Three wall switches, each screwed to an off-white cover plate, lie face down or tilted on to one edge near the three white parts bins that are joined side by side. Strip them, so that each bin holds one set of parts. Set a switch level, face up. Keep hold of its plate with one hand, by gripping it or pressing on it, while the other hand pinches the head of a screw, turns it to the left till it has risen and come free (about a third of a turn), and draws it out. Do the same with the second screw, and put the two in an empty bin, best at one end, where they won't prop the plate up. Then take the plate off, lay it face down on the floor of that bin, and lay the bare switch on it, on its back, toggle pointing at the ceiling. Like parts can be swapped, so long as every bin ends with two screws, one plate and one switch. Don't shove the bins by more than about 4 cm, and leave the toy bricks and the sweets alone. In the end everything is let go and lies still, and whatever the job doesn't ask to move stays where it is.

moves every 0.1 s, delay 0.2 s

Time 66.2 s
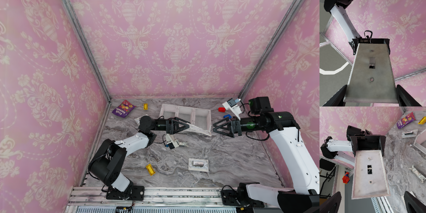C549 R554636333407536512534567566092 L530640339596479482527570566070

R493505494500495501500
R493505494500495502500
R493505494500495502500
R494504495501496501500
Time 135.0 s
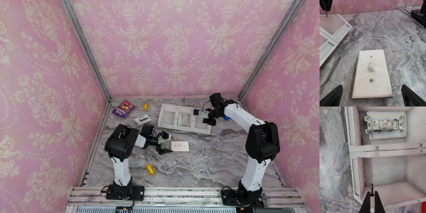C549 R567700384473593524525483595005 L515713352594535498495507400086

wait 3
R500506499498501500495
R500511499497501500495
R499522499494500499495
R498531499492500498495
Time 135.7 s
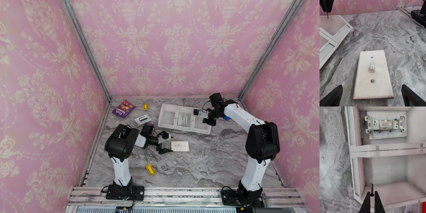C549 R567701384473593523525483595005 L515713352594535498495508400086

R497536500491500498495
R497536499491500498495
R496529500493499499495
R496524500494499499495
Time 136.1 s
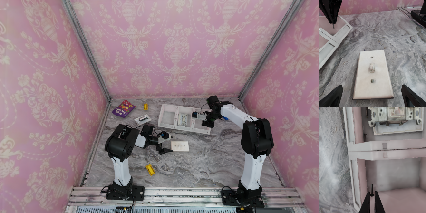C549 R567712384475596514524493597005 L515713352594535498495508400086

R495517499496499499495
R495514498497499499495
R496510498
R496508498498500500495
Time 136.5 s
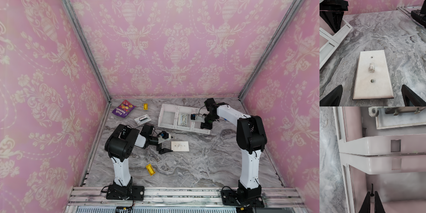C549 R567719384476597508524497597005 L515713352594535498495507400086

R496506498
R496504498
R496503499
R496502499
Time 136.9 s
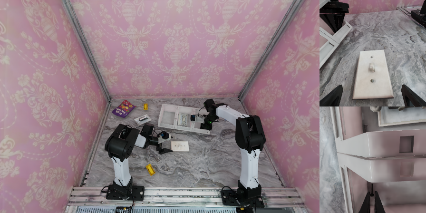C549 R567720384477597507524499597005 L515713352594535498495507400086

R496502499500499500514
R496502499500499500506
R497501499
R498501499
hold
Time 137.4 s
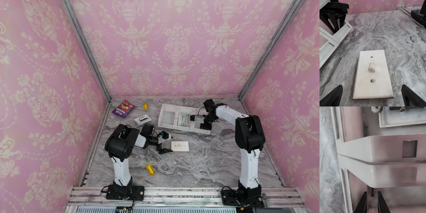C549 R566721384477597507523499597011 L515713352594535498495507400086

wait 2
L500499500499498503500
L501499500498497505500
R501495499501501500500 L502499500496493512500
R502489499502501501500 L503496501495490518500
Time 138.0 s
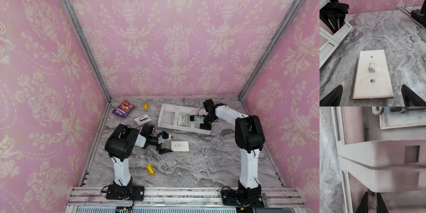C549 R566721384477597507523499597011 L515714352593536498496506400086

R503474499505501501500 L504493501494488522500
R505460498508501502500 L503496501492486524500
R504446495509501503500 L499503500490485525466
R502439492508501505500 L496507498489484526466
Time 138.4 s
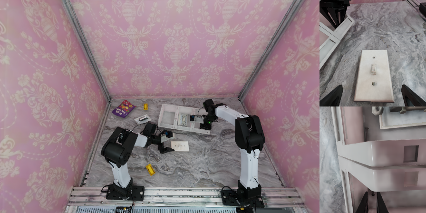C549 R566719384476597508524497597011 L518711353587550504502505400086

R500451490505501504500 L493507498491487522481
R495464482502499510500 L493503498492486522462
R490471477502498516500 L493501498492485523463
R485476471502497522514 L495498498492485525481
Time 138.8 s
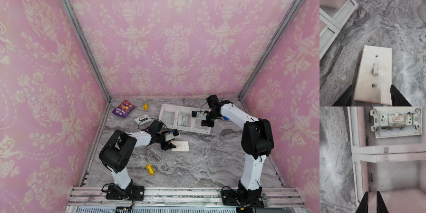C549 R565705382472595515524491597011 L519712353573567508512498401035

R482479471503496526514 L495496498492484526500
R479485475505496529540 L493498498492483528500
R477490477507495530540 L490503496490483529500
R476497478508495531540 L487509494489483530500
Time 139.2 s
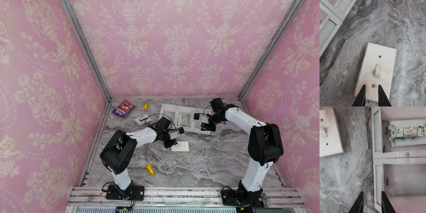C549 R562703372456589512523498597032 L522709354559580511522497403017

R475499481509495532528 L484510493489482531500
R476504484510496532516 L484508492490483530500
R477505487510496531500 L484505492491484529500
R482498495511497525500 L483504492492487524500
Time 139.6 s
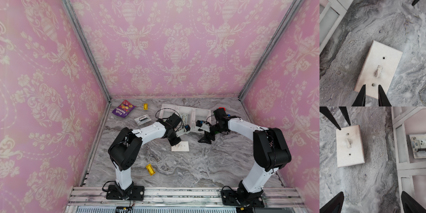C549 R555710360431572508519506598087 L524709355534593510537496407016

R484497500511497522500 L481506491493489520500
R487500501510498519500 L481507491494492517500
R490507496507498517500 L485507492495494515500
R492506496505499514500 L489506493497495513500
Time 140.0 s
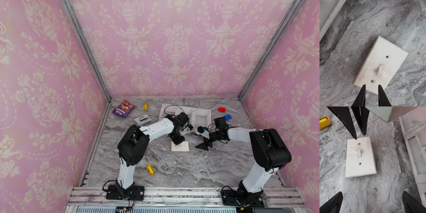C549 R550714356417555510515504599087 L523710355518598506547497412017

R493502499506499512500 L490505493498496511500
R495497502506499510500 L490503494498497509500
R495497501505499508500 L491502495498498508500
R496498499504499508500 L492503496499498507500
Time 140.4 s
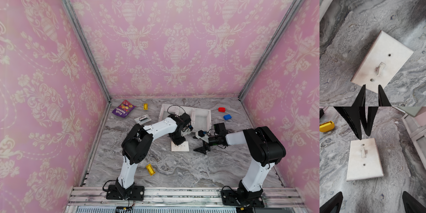C549 R548718354412547511514504599087 L523712354511599504549498413016

R497500497503499507500 L492504496499498506500
R497502496502499507500 L492505496499499506500
R497502496502499507500 L492505496499499506500
R498500497503499506500 L492505496499499506500
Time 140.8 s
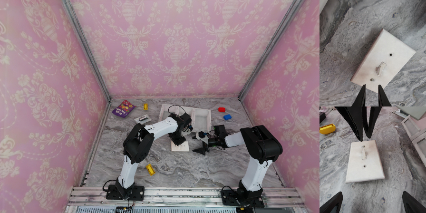C549 R547720353410542511514504599087 L522713354509600503550498413017

R499497499503499504500 L493503496499499506500
R500494500503499503500 L493501496500499505500
R500494500502500503500 L493500496500499505500
R500495500 L493500496500499505500
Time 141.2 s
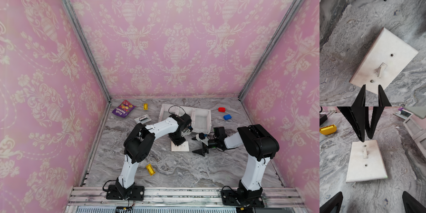C549 R546721353409539511513503599087 L522714354508600502550498414016

R501495499 L493500496500499505500
R501497499 L494500497500500504500
R500498499 L496500498
R500498500 L498499499
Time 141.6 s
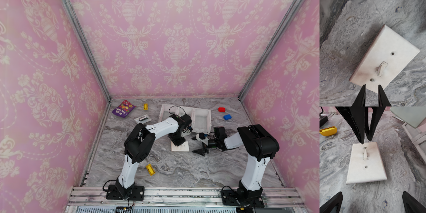C549 R546720353408537511513502599087 L521714353505600502551499414016

hold
hold
hold
hold
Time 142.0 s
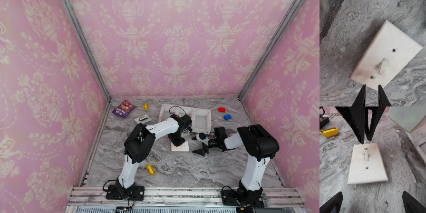C549 R546720353408537511513502599087 L520714353504600502551500414016

R497500500500499499500 L500502500
R495500500500498500500 L500504500499500500500
R488502499500496500500 L499506500499500501500
R482503500500494500500 L499508499498500501500
R477504500500493500500 L499507499
R479505500500494500500 L499505500
R484505500500496500500 L500503500
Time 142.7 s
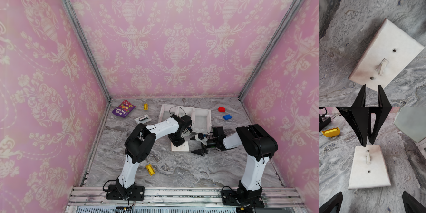C549 R542720352407536507508502600087 L520715353503600501551500414016

R488504502500497500500 L500503500
R489503504 L500505500
R492503505 L500507500498500501500
R495503503 L500510500
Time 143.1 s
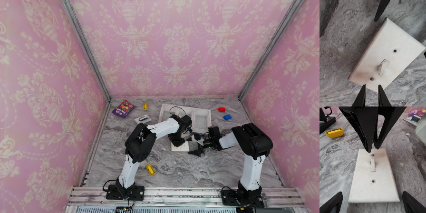C549 R538721351407536503504502600087 L520715353503600501551500414016

R497503504 L500511500498500502500
R498503504 L499510500
R498503504 L500508501499500501500
R498503504 L500506501
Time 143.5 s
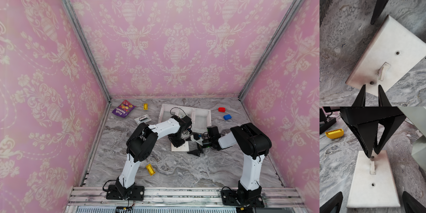C549 R537721351407536502503502600087 L520718352501600499551499414016

R498503503500499499460 L501504501
R498502502500499499460 L501503501
R499501501500499499478 L501502502
R500502499500500499478 L501502501
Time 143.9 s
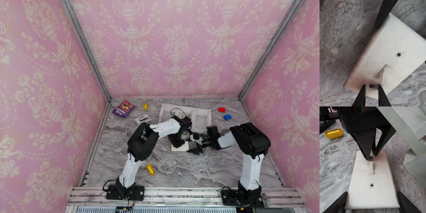C549 R536721352407536502503502600070 L520719352500600498551499414016

R501502499500500499478 L501502501
R501502499 L501502501
L501502501
hold
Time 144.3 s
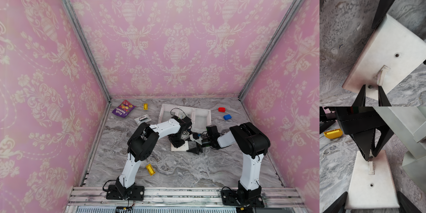C549 R536721352407536502503502600070 L520719352500600499551499414016

R501501499
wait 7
L499501501
L500501502
L500501501499500501483
L501500501499500501483
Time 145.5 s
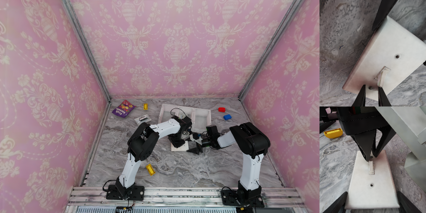C549 R536721352407536502502502600070 L520720353500600499551499414016

L500501500499500501495
hold
hold
L500501500500479500496
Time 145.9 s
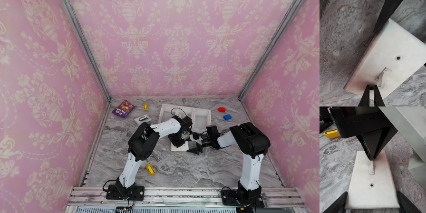C549 R536721352407536501502502600070 L520720353499600499551500414005

L500501500500458500496
L500501500500440500496
L500501500500431500496
L500501499500427500496
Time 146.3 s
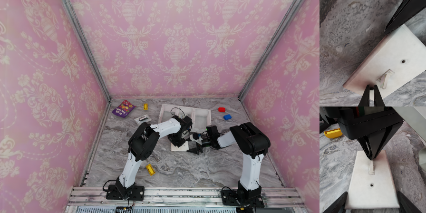C549 R536721352407536501502502600070 L520720353499600499572500431005

L501501499500424500496
L501501499500423499496
L501501500500422499496
L501501500500422499496
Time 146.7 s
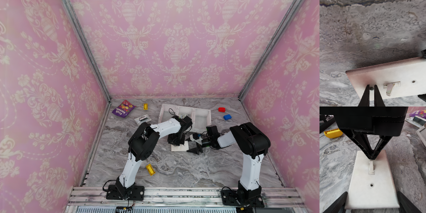C549 R536721352407536501502502600070 L520719354498600500600502493005

L501501499500422499496
L501502499500422499496
L501503499500421499496
L501496499500442499496
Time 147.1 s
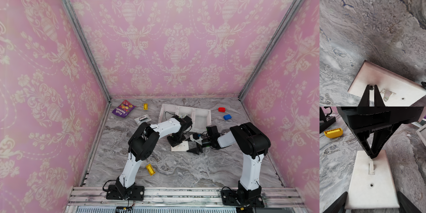C549 R536721352407536502502502600070 L519719353497600500579502561005

L502488499500463499496
L502488500500481498496
L503489501500490498496
L503490500501494498496
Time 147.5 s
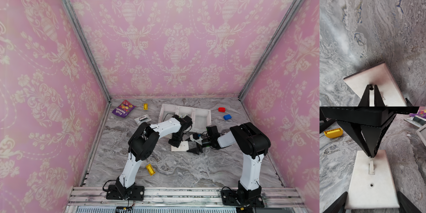C549 R536721352407536502502502600070 L518718353497600499545502589005

L503490500501496498496
L503490500501498498496
L503490501
L503491501
